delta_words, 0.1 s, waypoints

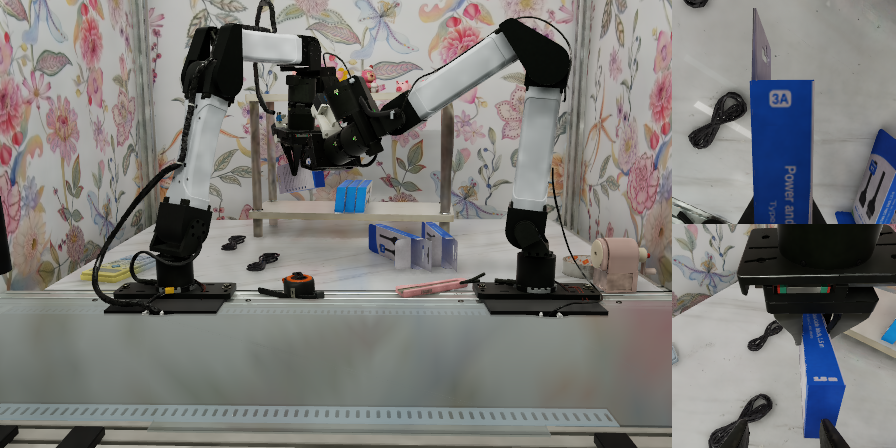R -44 120 1283, -52 34 78, 84 3 55, 40. L -79 145 1385, -5 99 10, 85 -1 52, 21. Camera 333, 0 19 98, 100 1 0

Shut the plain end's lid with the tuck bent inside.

R right 16 down 12 away 7 tipnear 1 cw 6 tipright 3 open 1 L left 2 down 2 tipleft 1 close 1
